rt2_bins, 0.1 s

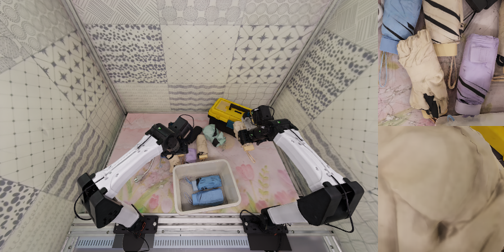R 359 -242 206, 42 7 -90, 16 -99 0, 59. L 286 121 207, 34 -3 -94, 11 -99 7, 76. Camera -44 59 800, 63 0 -77, 0 -100 1

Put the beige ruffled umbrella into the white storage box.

0 128 128 128 128 128 128 203 128 131 116 130 131 130 42
